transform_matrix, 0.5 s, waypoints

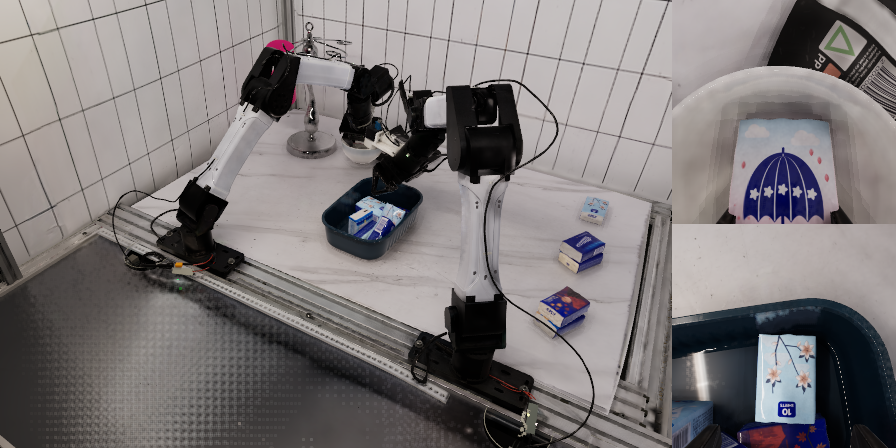R 323 21 97, 6 52 -85, 98 -20 -5, 67. L 532 195 54, 38 12 -92, 25 -97 -3, 44. Camera -589 -391 718, 69 41 -59, 52 -86 1
right matrix: 0.197 0.978 0.062 0.323 0.828 -0.200 0.524 0.021 0.525 -0.052 -0.850 0.097; gripper: 0.067
left matrix: 0.892 0.252 0.376 0.532 0.221 -0.967 0.123 0.195 0.395 -0.026 -0.918 0.054; gripper: 0.044

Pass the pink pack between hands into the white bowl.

right matrix: 0.197 0.978 0.062 0.324 0.828 -0.200 0.523 0.021 0.524 -0.052 -0.850 0.097; gripper: 0.068
left matrix: 0.881 0.252 0.399 0.534 0.226 -0.968 0.114 0.197 0.415 -0.010 -0.910 0.069; gripper: 0.033
